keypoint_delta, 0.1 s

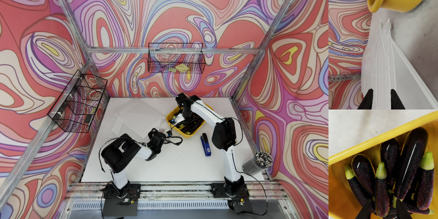R 149 786 556, 2 98 18, -43 -16 89, 35. L -68 826 493, -12 38 92, 26 90 -34, 23. Camera 892, 0 77 64, 100 0 0

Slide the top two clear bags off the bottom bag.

R500500500498499504502501496 L506509504500487507499495500
